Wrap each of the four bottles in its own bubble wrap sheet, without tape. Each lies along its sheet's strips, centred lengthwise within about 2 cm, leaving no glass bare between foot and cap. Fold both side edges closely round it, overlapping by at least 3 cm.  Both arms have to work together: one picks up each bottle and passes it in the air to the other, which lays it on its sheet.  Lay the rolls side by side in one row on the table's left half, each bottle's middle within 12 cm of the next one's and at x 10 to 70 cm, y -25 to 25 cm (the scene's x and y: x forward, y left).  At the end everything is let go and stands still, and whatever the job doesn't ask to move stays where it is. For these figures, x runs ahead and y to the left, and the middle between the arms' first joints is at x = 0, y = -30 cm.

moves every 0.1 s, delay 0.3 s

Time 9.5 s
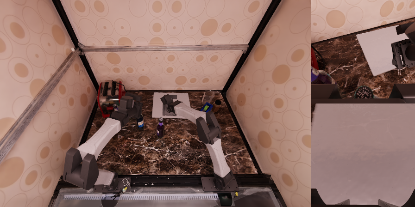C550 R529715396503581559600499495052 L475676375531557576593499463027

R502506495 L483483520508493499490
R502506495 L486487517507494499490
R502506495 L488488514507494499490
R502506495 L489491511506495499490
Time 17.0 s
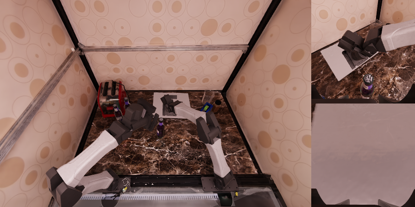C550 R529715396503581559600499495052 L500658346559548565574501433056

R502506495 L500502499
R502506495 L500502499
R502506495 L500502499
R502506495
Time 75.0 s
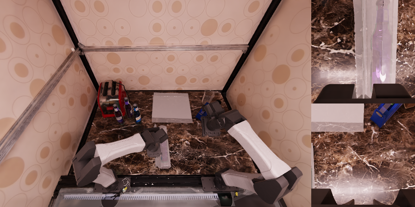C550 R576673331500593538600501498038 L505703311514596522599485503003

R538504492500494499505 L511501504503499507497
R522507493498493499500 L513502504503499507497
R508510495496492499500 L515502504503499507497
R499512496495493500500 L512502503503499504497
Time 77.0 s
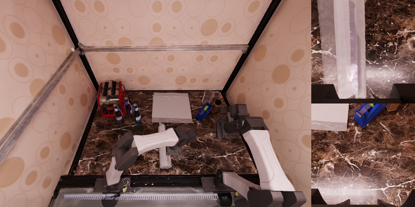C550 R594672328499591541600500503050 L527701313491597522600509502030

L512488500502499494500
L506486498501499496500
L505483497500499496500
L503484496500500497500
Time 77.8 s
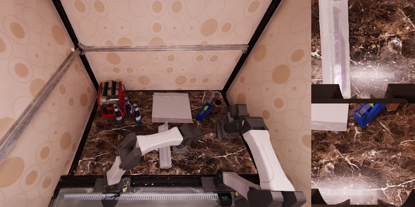C550 R594672328499591541600500502050 L535698314498597524600501503024

L502483498501500496500
L501486498501500496500
L501487498501500496500
L500488498501500497500
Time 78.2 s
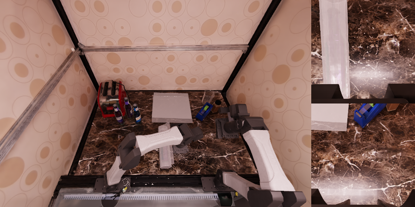C550 R594672328499591541600500502050 L535696314499597524600500503024

L500488499501499497500
L500488499502499497500
L501490499502500497500
L501493499
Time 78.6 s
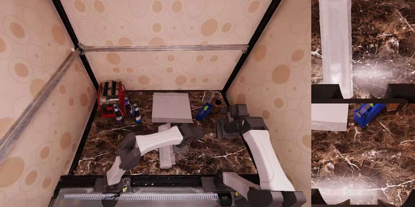C550 R594672328499591541600500502050 L535695314499597524600500503024

L500498499
hold
L500502500
L500502500
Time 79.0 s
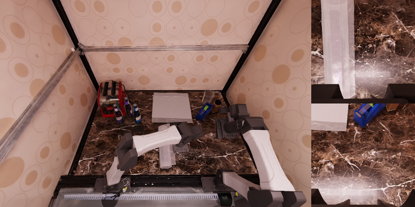C550 R594672328499591541600500502050 L535692314502597525600497503024

L500502501
L499502501
L499502501
L499502501
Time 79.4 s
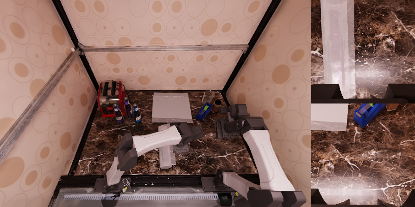C550 R594672328499591541600500502050 L536692313502597525600497503024

L499502500
L500502500
L489503511499500501490
L479504521499500502490
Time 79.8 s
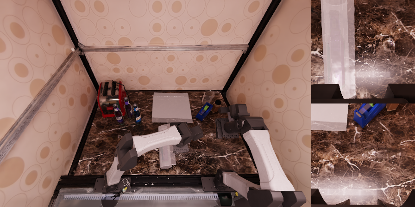C550 R594672328499591541600500502050 L535692313502597525600497503024

L475504522499500503500
L469503528499500504495
L467503529499502503492
L471503524499502503500
L475511519499503504496
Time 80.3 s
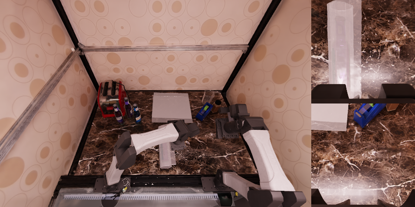C550 R594672328499591541600500502050 L531693318501597525600498505009

L481518515498503503500
L487528509498503503500
L492533504498502503500
L498531500497502503500
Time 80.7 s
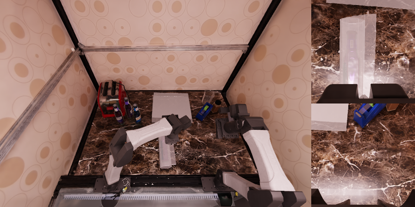C550 R594672328499591541600500502050 L525694327499597526600499505000

L501528499497501504500
L503529499497501504500
L502533499496501505500
L500533497496501506500
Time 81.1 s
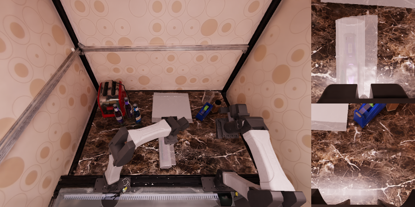C550 R594672328499591541600500502050 L525700329501596527600498504000

L497532495496501506500
L495531494496501505500
L492531495496501505500
L497522495496500506500
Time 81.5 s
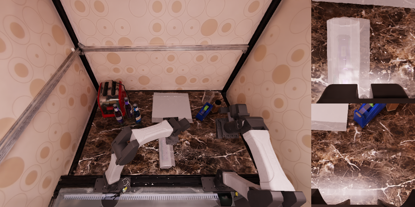C550 R594672328499591541600500502050 L527705330502596528600497504000

L504513495496500506500
L506495496496500505514
L508477499498500502509
L503473502499500500518
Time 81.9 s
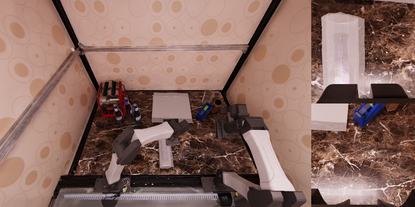C550 R594672328499591541600500502050 L527709330500596527600499503000

L499479503500500500507
L491488501499500501520
L488490502500500500512
L485490502500500499520
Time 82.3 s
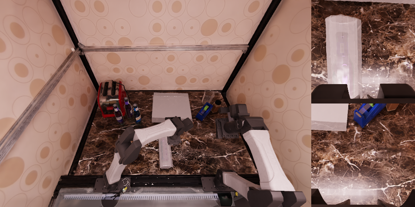C550 R594672328499591541600500502050 L528702329497597525600502503017

L480491500500500499511
L478496501499500501519
L480499502499500501512
L482500502498501501507
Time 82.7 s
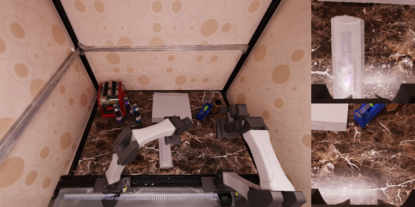C550 R594672328499591541600500502050 L526699328498597525600501503045

L486501501
L488500501498501501512
L487500500498501501512
L486500500498501501506
